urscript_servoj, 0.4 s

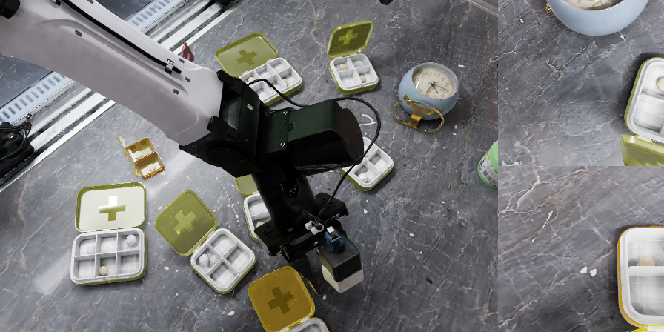R joints 37 127 82 -8 39 45, 475 -74 45, 75 -22 -63, -33 -94 -7, 26. L joints 4 69 43 -38 1 20, 281 318 110, 44 0 -90, -26 -96 -12, 4. Camera 484 -221 569, -31 34 -89, 74 67 0
servoj([0.6513, 2.2189, 1.4245, -0.1393, 0.6751, 0.7934]) # right
rq_move(184) # right
servoj([0.0696, 1.1997, 0.7511, -0.6647, 0.0200, 0.3481]) # left
rq_move(245) # left

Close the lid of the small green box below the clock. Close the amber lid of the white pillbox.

servoj([0.6530, 2.2270, 1.4407, -0.1757, 0.7122, 0.8243]) # right
servoj([0.0373, 1.3131, 0.9130, -0.9853, 0.0562, 0.5324]) # left
rq_move(244) # left
